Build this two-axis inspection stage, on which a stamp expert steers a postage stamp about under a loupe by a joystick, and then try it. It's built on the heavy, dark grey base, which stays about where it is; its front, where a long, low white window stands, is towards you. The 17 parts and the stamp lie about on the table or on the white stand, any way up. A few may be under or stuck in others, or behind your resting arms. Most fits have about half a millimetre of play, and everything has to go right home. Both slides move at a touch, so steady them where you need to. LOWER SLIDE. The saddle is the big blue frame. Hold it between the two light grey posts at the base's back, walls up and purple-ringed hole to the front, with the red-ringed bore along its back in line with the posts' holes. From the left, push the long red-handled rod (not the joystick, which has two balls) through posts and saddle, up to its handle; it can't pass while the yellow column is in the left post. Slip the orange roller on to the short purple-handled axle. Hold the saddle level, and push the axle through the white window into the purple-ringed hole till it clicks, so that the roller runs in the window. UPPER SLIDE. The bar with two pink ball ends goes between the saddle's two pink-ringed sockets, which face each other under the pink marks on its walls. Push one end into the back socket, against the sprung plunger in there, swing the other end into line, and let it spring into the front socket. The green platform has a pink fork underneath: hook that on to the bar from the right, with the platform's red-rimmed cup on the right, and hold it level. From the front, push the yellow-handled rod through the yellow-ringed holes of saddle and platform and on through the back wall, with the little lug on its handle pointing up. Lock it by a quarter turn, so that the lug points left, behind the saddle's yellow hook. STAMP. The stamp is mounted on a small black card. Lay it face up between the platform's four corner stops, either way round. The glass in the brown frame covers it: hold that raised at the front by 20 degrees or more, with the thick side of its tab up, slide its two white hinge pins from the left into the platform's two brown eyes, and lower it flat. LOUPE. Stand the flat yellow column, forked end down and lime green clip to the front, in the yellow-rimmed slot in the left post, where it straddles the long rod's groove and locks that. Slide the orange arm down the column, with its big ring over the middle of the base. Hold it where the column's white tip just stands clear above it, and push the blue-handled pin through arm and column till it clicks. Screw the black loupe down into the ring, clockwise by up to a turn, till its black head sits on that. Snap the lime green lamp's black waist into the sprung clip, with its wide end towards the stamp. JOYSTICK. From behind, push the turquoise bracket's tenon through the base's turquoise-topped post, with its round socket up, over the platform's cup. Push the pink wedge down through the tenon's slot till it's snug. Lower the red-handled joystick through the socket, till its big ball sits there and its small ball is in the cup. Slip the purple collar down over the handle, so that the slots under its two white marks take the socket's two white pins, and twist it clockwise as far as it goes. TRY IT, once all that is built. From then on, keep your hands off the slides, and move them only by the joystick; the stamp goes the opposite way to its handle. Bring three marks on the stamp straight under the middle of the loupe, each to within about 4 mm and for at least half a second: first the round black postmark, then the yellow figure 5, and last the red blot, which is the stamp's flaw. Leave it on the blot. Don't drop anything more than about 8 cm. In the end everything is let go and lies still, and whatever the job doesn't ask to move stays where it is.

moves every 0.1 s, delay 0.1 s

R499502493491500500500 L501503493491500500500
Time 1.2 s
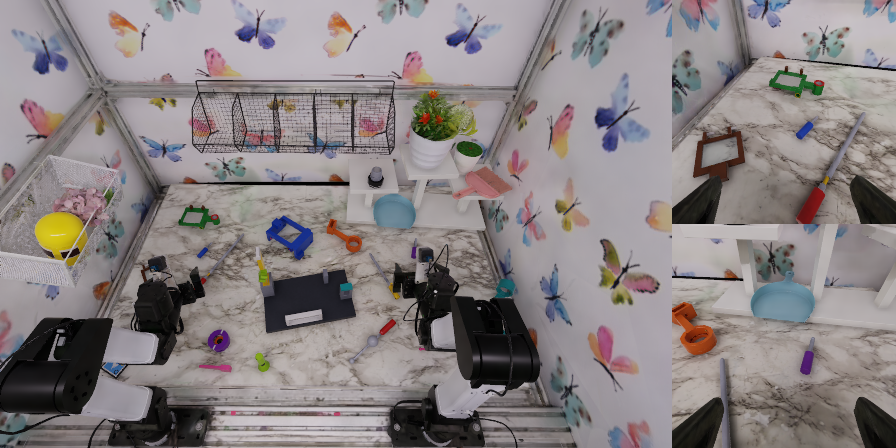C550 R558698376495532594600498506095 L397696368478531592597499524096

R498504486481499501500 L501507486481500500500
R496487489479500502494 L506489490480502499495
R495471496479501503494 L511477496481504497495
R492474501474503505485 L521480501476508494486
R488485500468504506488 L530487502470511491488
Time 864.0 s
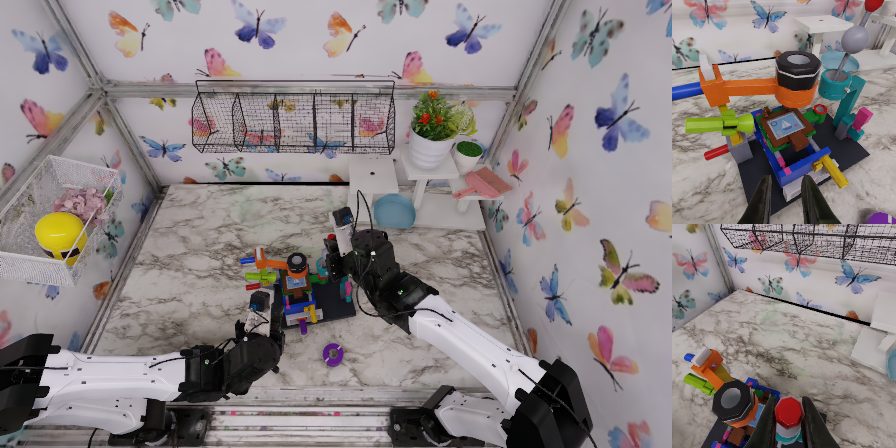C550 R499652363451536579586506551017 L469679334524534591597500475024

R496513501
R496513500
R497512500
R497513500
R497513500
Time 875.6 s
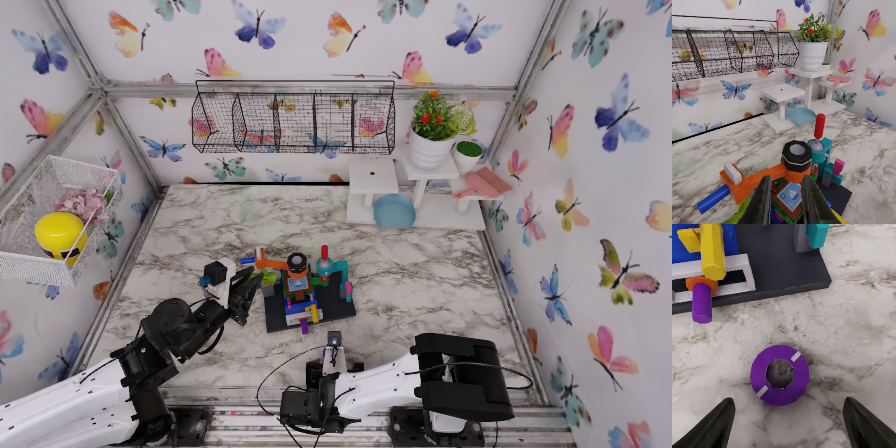C550 R503710315501570571600498500078 L461653342557505582582500443024

R485511512501497505500
R488511511501498504500
R490510511501498503500
R490508507501498503500
R493506505
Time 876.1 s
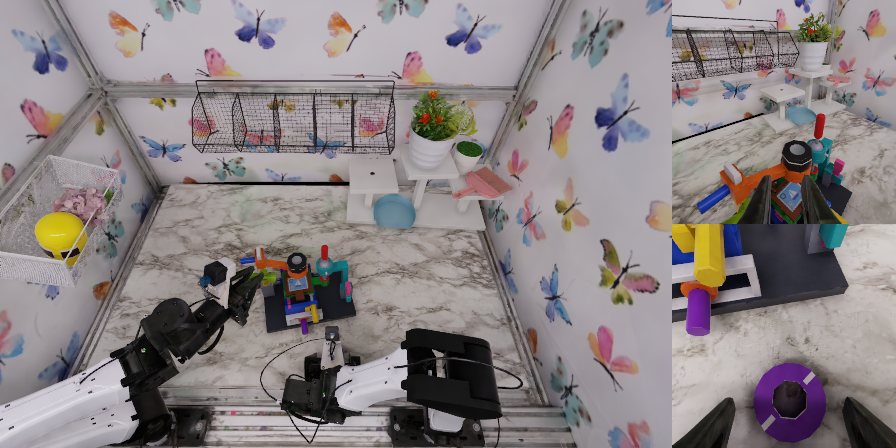C550 R501714320499569572600500501078 L461653342557505582582500443024

R496506504500500502500
R499507504
R500507504499502500500
R501508503
R499506502
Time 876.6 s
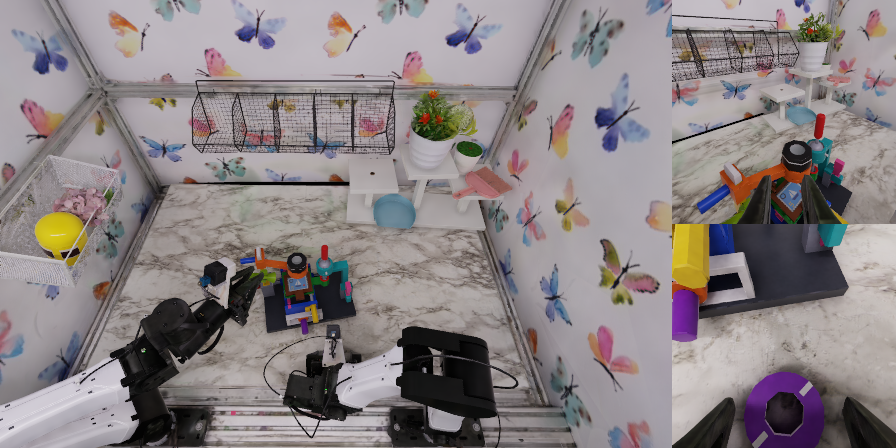C550 R502716322500569572600499501078 L461653342557505582582500443024

R497504501
R496503500
R495503499
R496503499
R496503499
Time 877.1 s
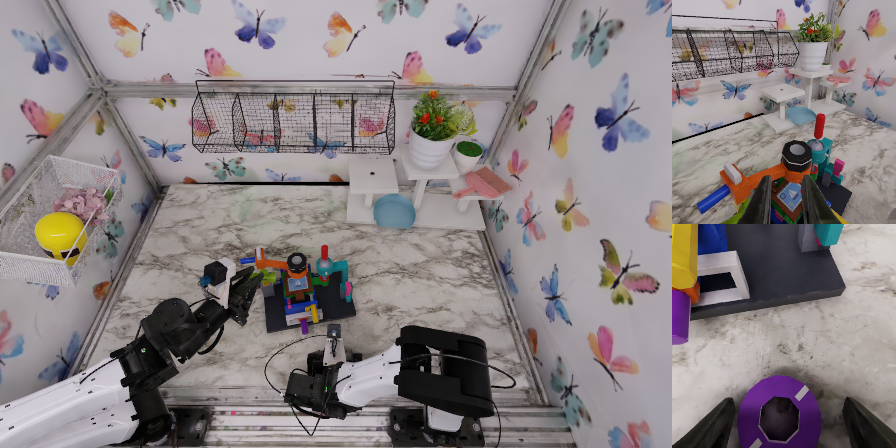C550 R503716322501569572600498500078 L461653342557505582582500443024

R496503499
R497502499
R498501499
hold
hold
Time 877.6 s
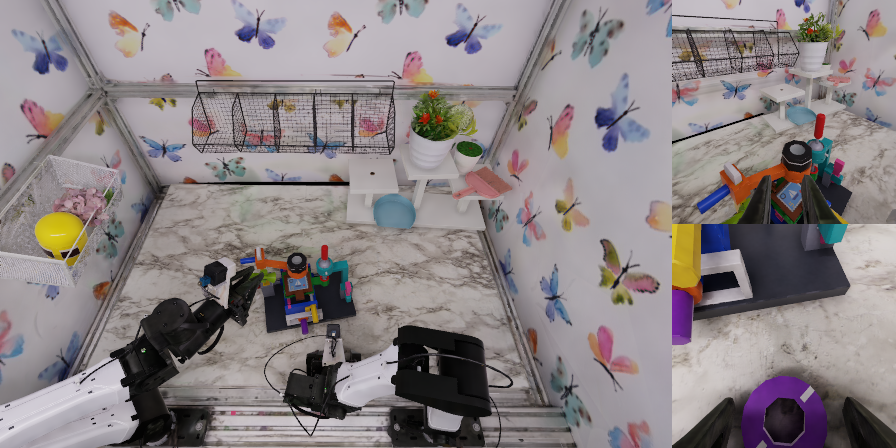C550 R502717322500569573600499500078 L461653342557505582582500443024

hold
R500501499499500500460
R499500499499500500460
R500500500500500500460
R500500500500500500460
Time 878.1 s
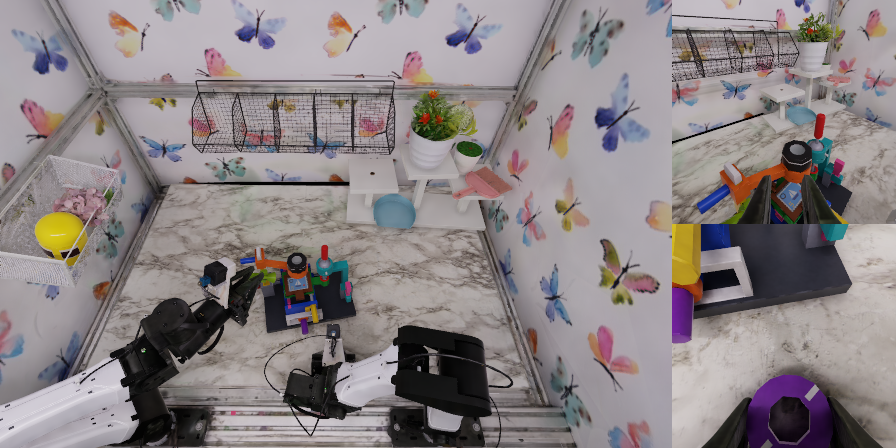C550 R502717322500569572600500500052 L461653342557505582582500443024

R499500500500500500460
R499500500500500500460
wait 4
R506493498498499495490
R513486496496497488490
R508473495490493486490
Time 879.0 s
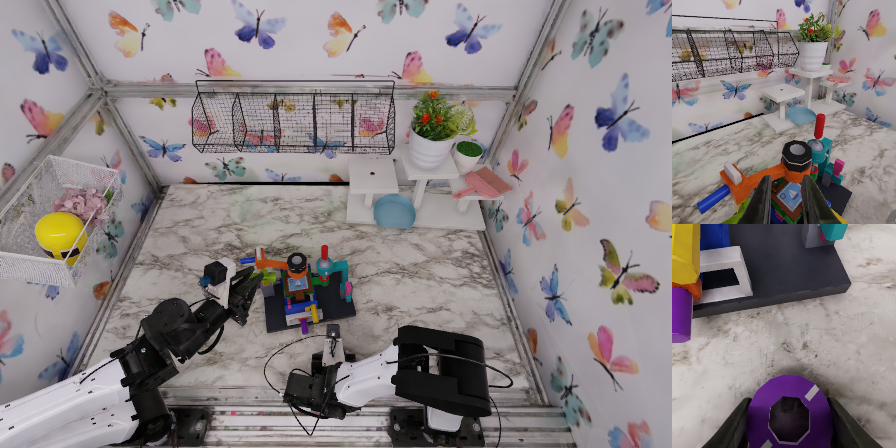C550 R502717322500569572600499500052 L461653342557505582582500443024

R502462496485490487490
R490446502480486491490
R485438506476482493490
R482433512476477496490
R480433515477472499490
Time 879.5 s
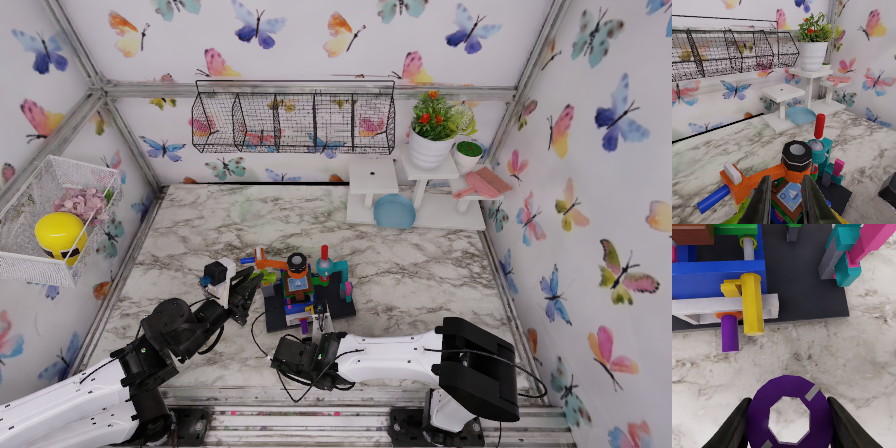C550 R497699325499582557599493512052 L461653342557505582582500443024

R480435519481468503490
R477436523485465507490
R481435525490464510490
R483436526494464511490
R485433527502463514490
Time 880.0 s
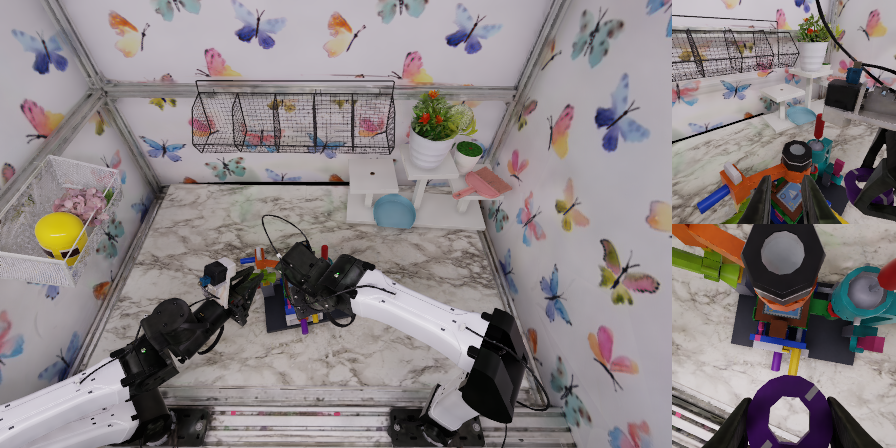C550 R489673338478589539593506537052 L461653342557505582582500443024

R485428529509462516490
R487425537521460520490
R488424546532459523490
R500461544537463520490
R509492540539468517490
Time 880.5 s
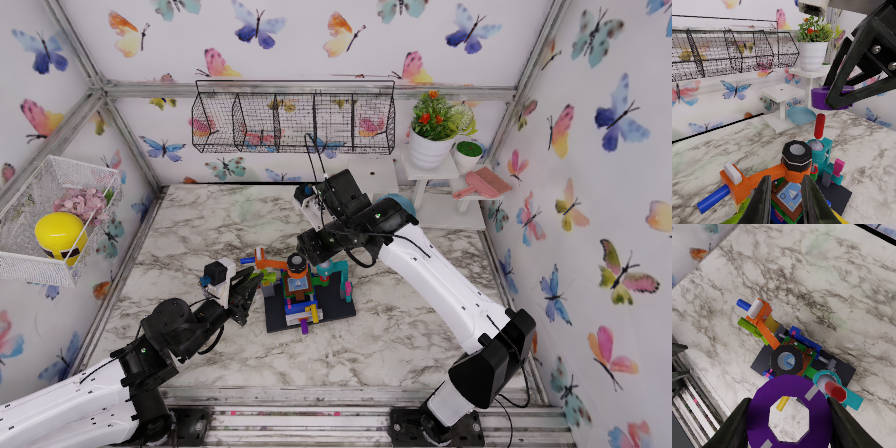C550 R488647356448577536571516569052 L461653342557505582582500443024

R513523519524480510490
R512528504511491505490
R501503500509495505490
R495485498509496506490
R494476500510496507490
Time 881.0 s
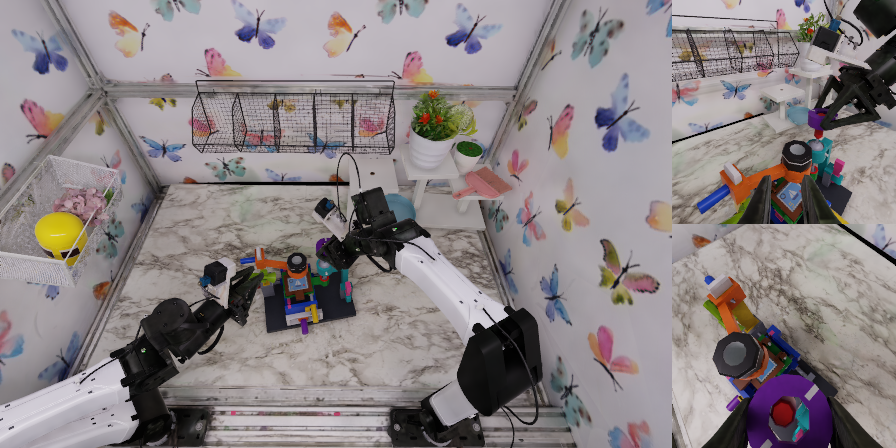C550 R496662365437569536557509582052 L461653342557505582582500443024

R495477499508497506490
R495480498507497505490
R495482497506497505490
R496484497506497505490
R498489498504498503490
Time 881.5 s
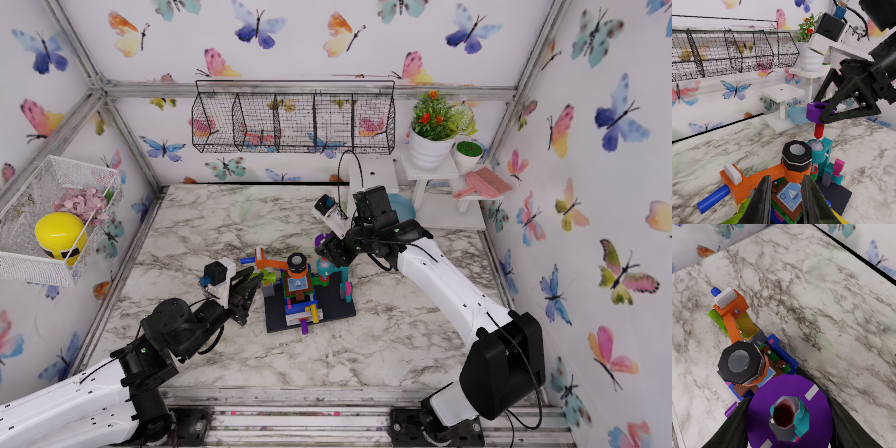C550 R496658366435565539556506583052 L461653342557505582582500443024

R498496499
hold
R500503501
R500503501
R500503501
R500503501
R500502501
R500502501
R500502501
R500502501
R500502501
R500502501
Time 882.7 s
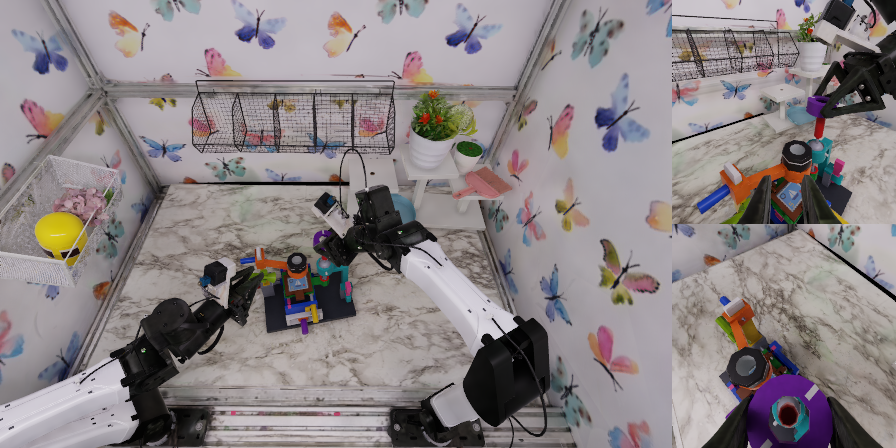C550 R495656365433562540554505584052 L461653342557505582582500443024

hold
hold
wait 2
R503506501501501494490
R506512502502503487490
R502513500501501488490
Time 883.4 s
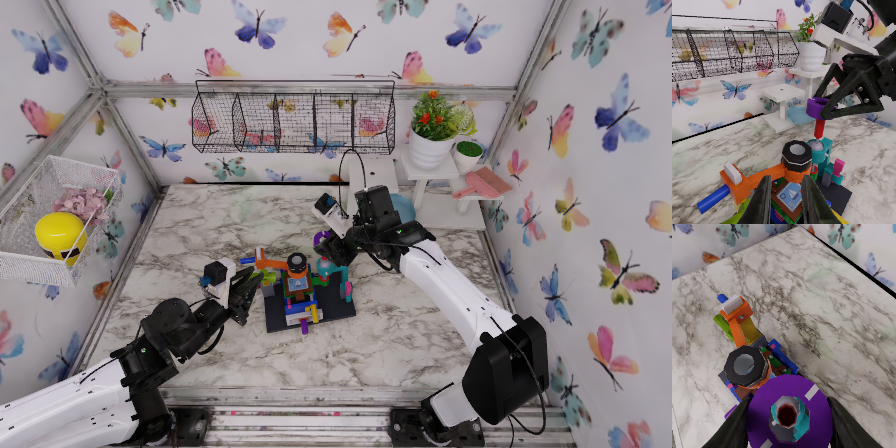C550 R495657365433563540555505584052 L461653342557505582582500443024

R497511497501499492490
R497509499502499497490
R497508502503499499490
R497511503503500500490
R497515502
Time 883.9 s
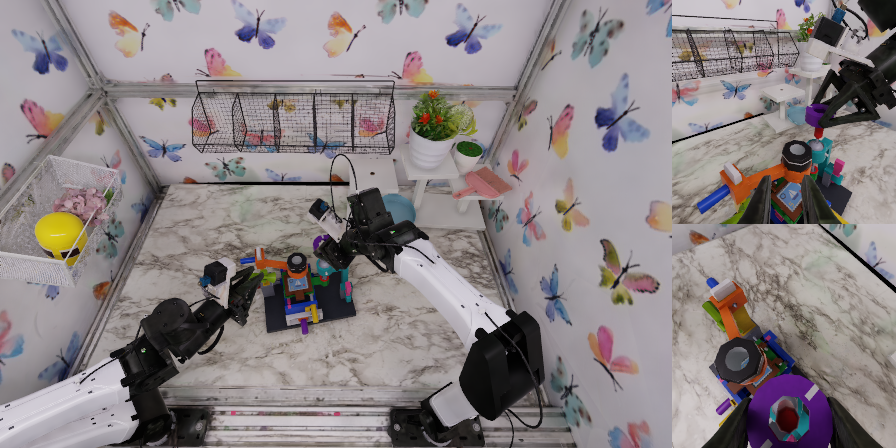C550 R495660365439568540555499584052 L461653342557505582582500443024

R497516502
R497515502
R497515502
R497516502
R498517500
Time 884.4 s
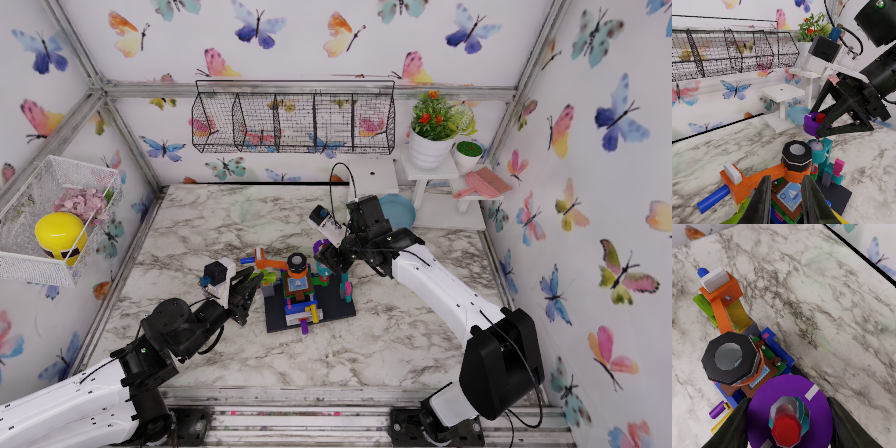C550 R495666366439567541555499584052 L461653342557505582582500443024

R499516498500500499490
R499514498
R499512498500500499490
R499511498
R499512498
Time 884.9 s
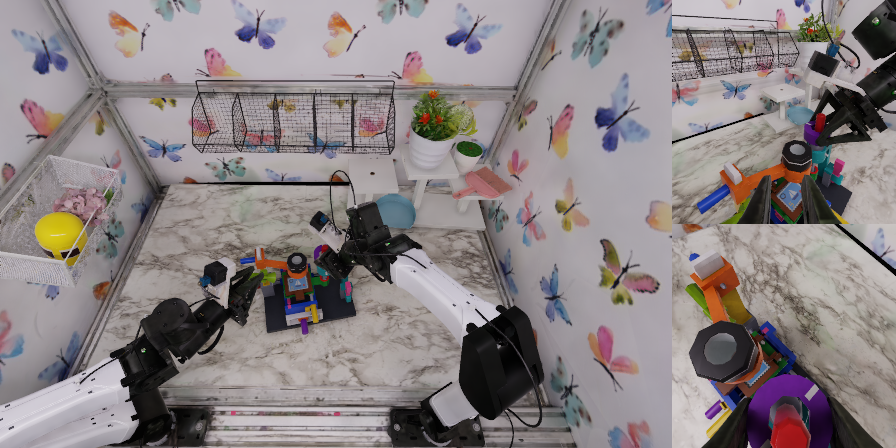C550 R495670365439568541555499584052 L461653342557505582582500443024

R499512499
R499512499
R499509499
R499507499
R499505499
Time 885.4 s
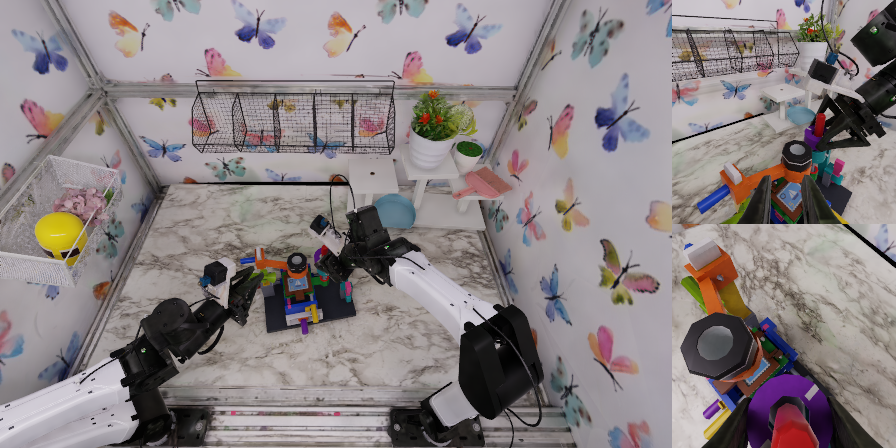C550 R495673365439568540555499584052 L461653342557505582582500443024

R499506499
R499506499
R499506499
R499505499
R500502499
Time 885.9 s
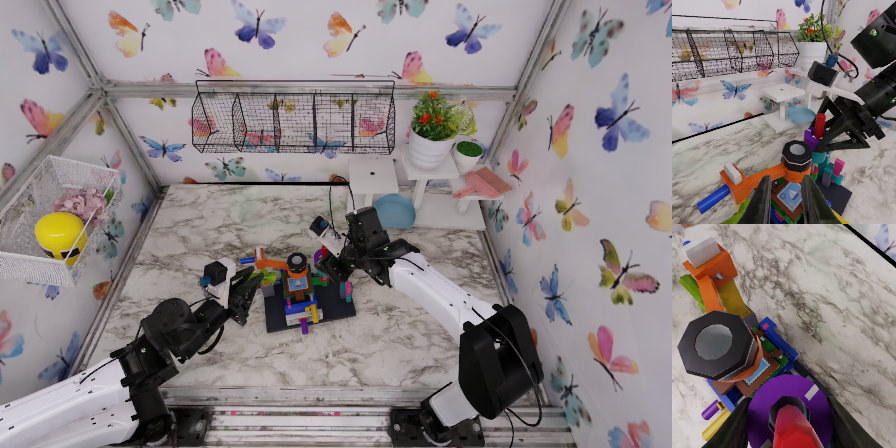C550 R495674365439568540555499584052 L461653342557505582582500443024

hold
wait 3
R500501500
R500502500
R500503500
R500503500
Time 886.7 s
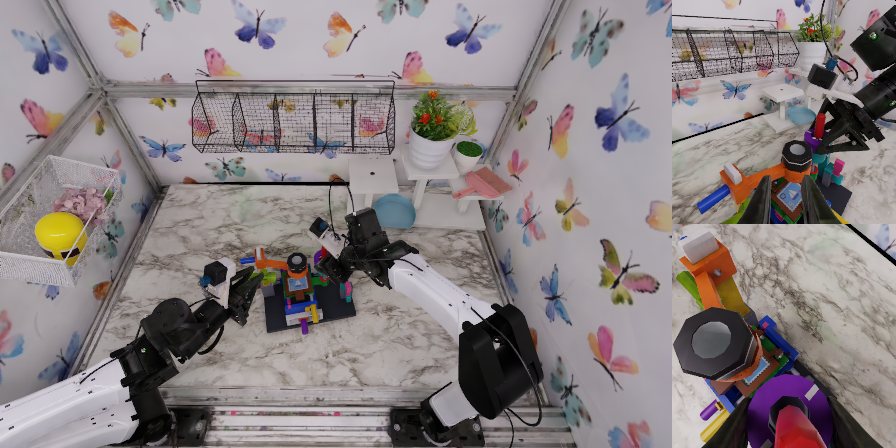C550 R495675365440569541555499584052 L461653342557505582582500443024

R500504501
R500504501
R500506501
R500507501
R501509501
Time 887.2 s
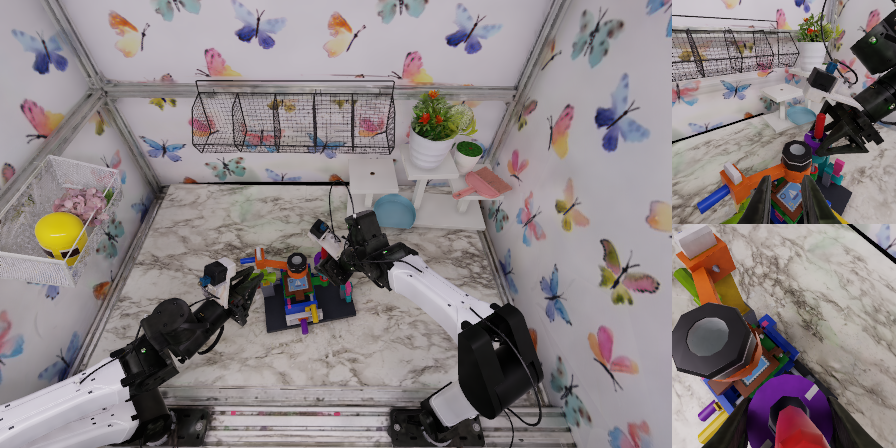C550 R495676365439568541555498584052 L461653342557505582582500443024

R501510501
R501510501
R501510501
R501507501
R501505501
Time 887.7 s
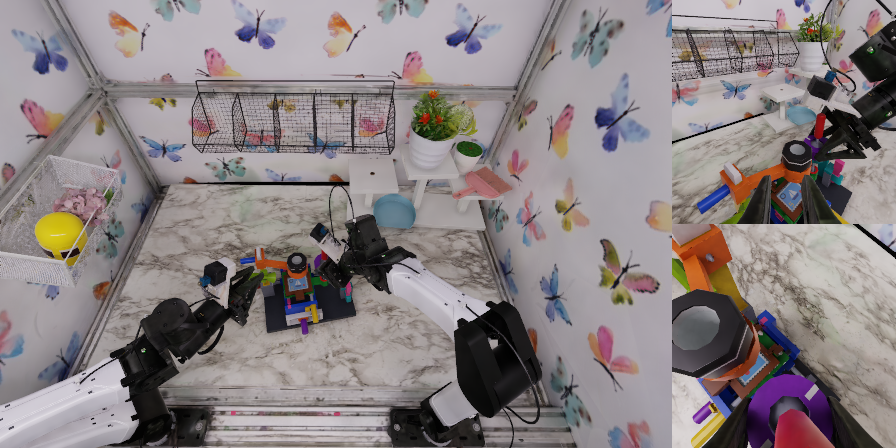C550 R495679365439568541555498584052 L461653342557505582582500443024

R501503501
R501503501
R501503501
R501503501
R501503500
R501503500
R500503500
R500503500
R500503499
R501507498497500498490
R503510496495500497490
R504514494494500496490
R506517493493501494490
R507521491491501493490
R509524489490501492490
R513519499492517494490
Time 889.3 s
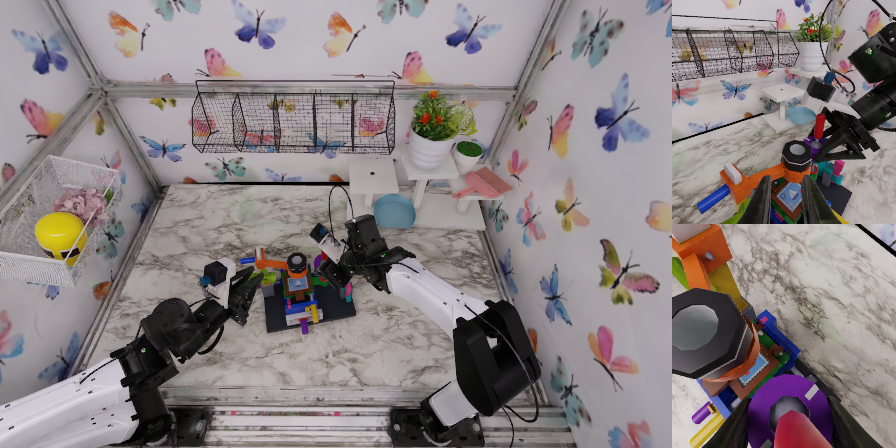C550 R495679365439568541554498584052 L461653342557505582582500443024

R516514508495533496490
R515509509497540498490
R515504510500542499490
R515501509501541501490
R516498509502541502490
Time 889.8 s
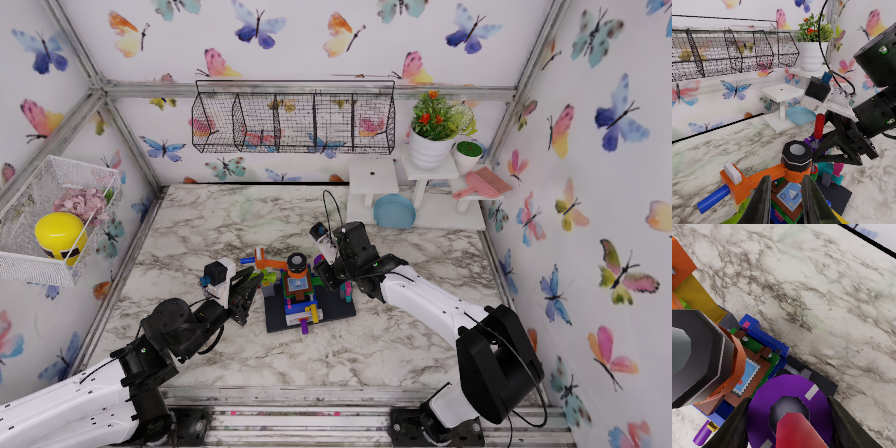C550 R495680365453570554574498567052 L461653342557505582582500443024

R515499506502539501490
R514499505501537501490
R513500504501531500490
R512500502500526500490
R512501501500523499490
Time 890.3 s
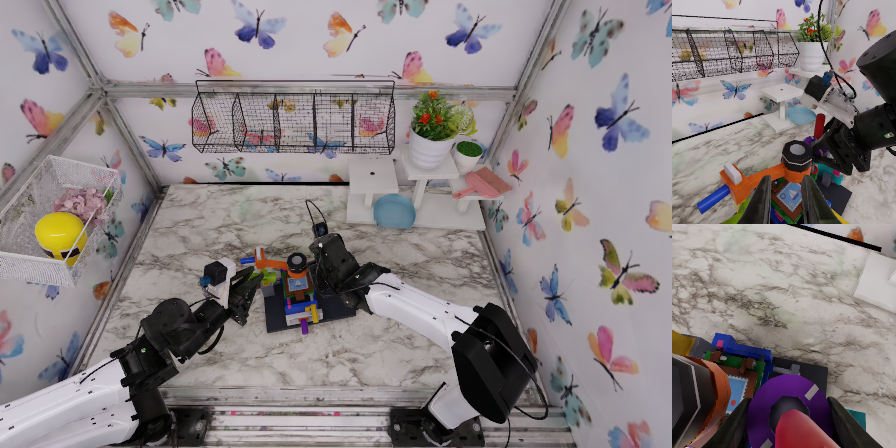C550 R495679366473568568592497539052 L461653342557505582582500443024

R513502500499522499490
R513502499499521498490
R514502498499521498490
R500500500500500500490
R500500500500500500490
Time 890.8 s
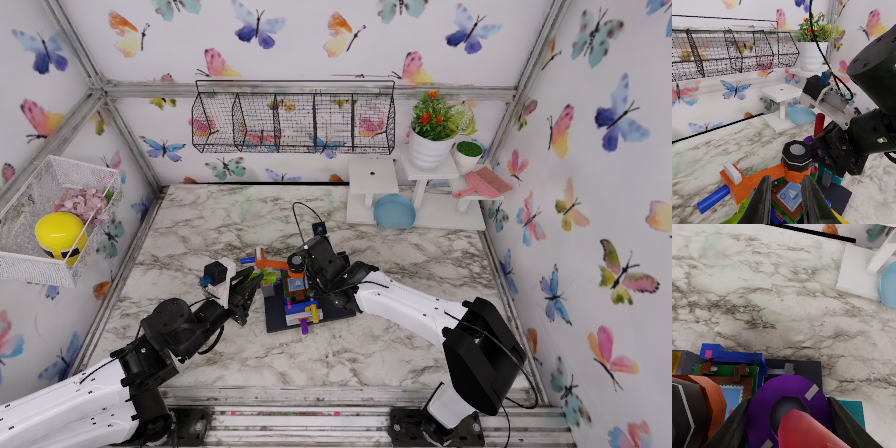C550 R495679366485569571597496524052 L461653342557505582582500443024

hold
hold
hold
R500500500500501501514
R500500500500501501508
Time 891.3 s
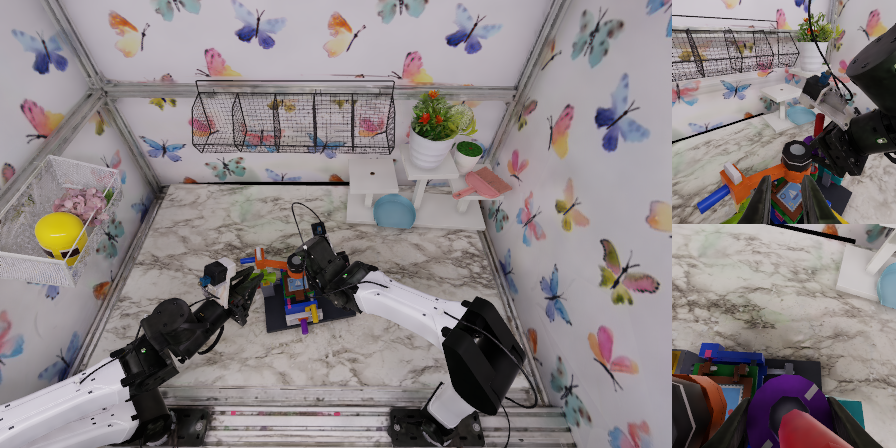C550 R495679366486569571597495524052 L461653342557505582582500443024

R500500500500501501507
hold
R501497500
R501497500
R501497500
R500496500
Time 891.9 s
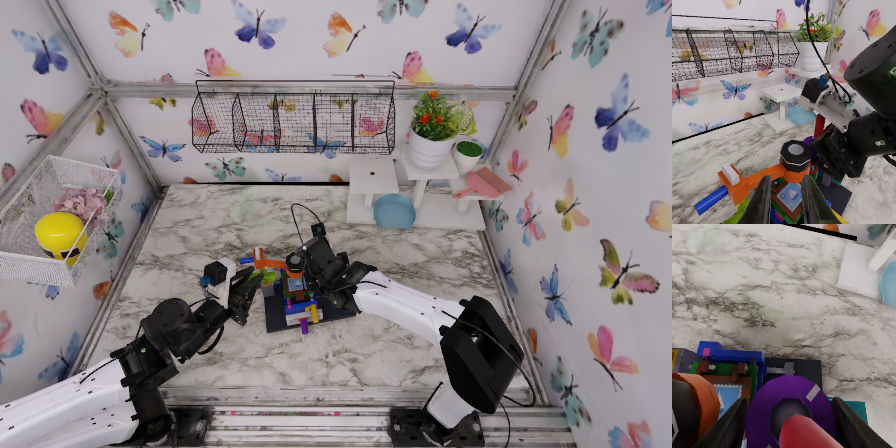C550 R495681366486569571597495524060 L461653342557505582582500443024

R500496500
R500496500
R500496500
R500496500
R500496500
R500496500
R500496500
R500496500
R501496500
R500497500
R500498500
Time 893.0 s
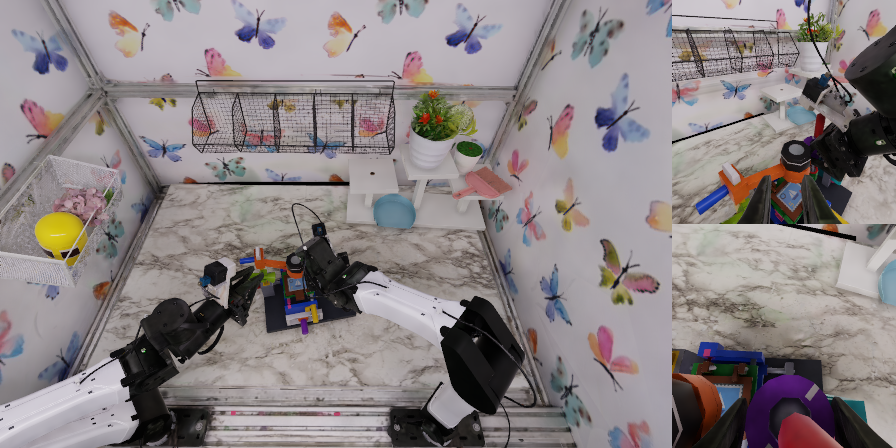C550 R495680366486569571597495524060 L461653342557505582582500443024

hold
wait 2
R505498490498500498500
R510496480496501496500
R511489476496500495500
R512485476496500495500
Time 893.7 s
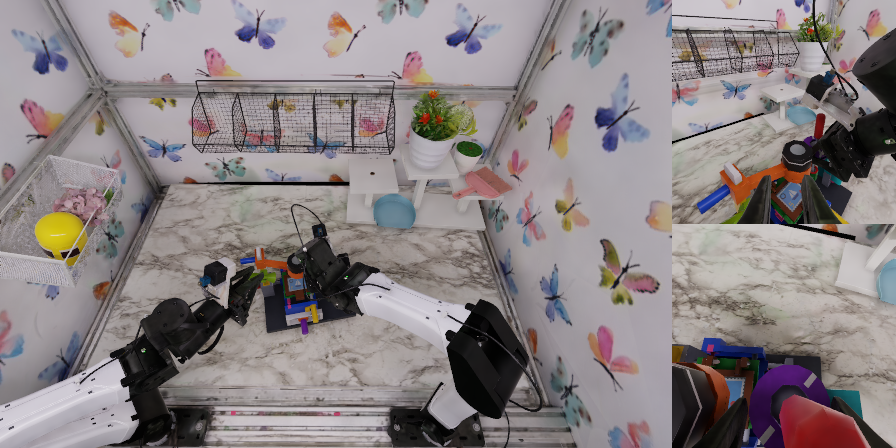C550 R496678363486569570597495524060 L461653342557505582582500443024

R510480485497501496494
R507474493498501497494
R504472495497498496491
R502473493495494495494
R500471490491485493492
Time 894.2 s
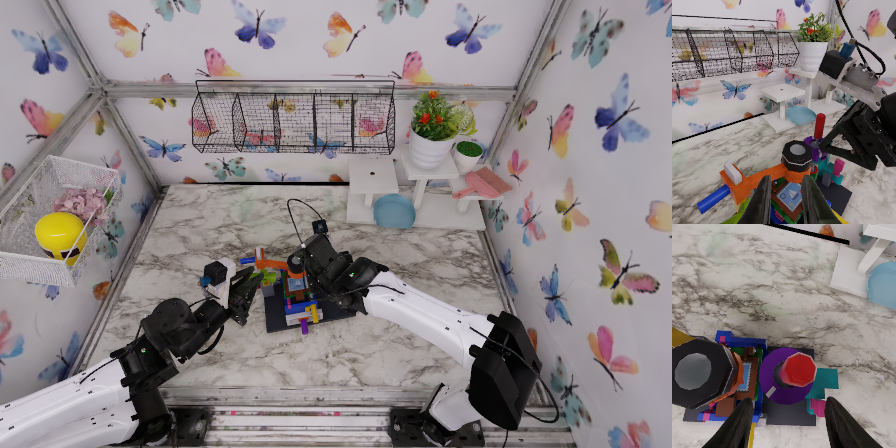C550 R497668359486571569597494525050 L461653342557505582582500443024

R498470489487476492495
R497470490485464493500
R498475492484455494500
R498480491486450496500
R495480489488446499500
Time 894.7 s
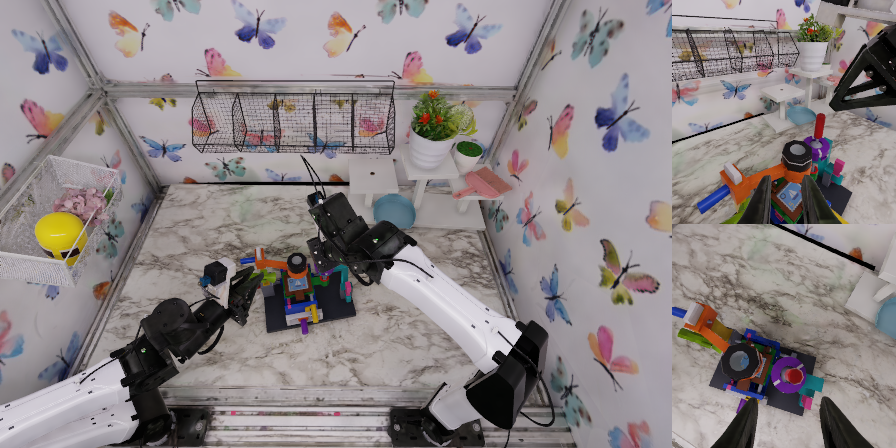C550 R497649359468575557585496552044 L461653342557505582582500443024

R495471493497447505500
R494460498505448511500
R495479507513457513500
R495500516517465514500
R495541512510480508500
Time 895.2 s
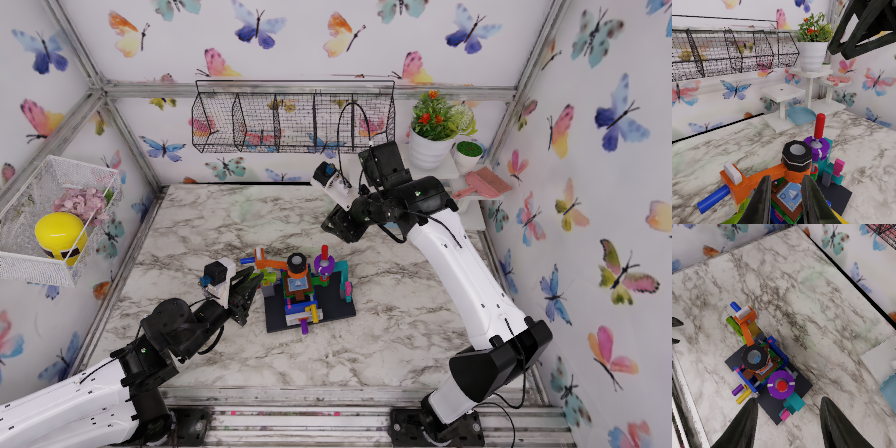C550 R500635364438569538550497586044 L461653342557505582582500443024

R498559509505492505500
R499555495500497502500
R501542487497497501500
R500517492499497502500
R498504496500497503500
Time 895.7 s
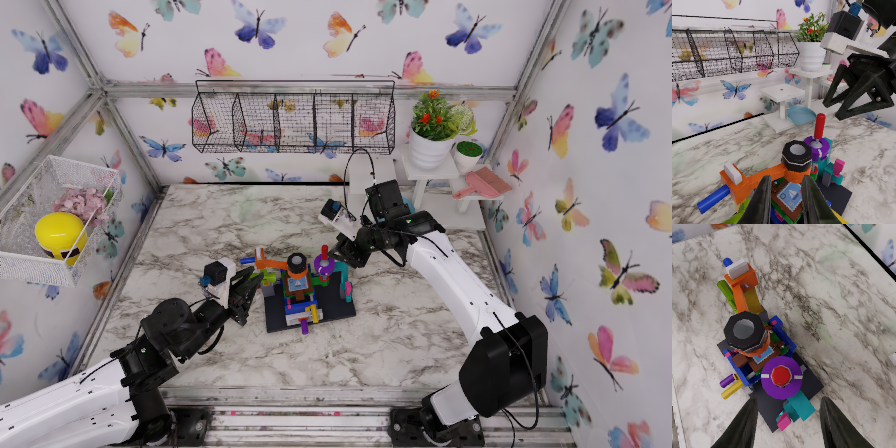C550 R502659363436570531544500590044 L461653342557505582582500443024

R497498499501497503500
R497499498500497503500
R498500497500497503500
R498500496499497502500
R498500496499497502500
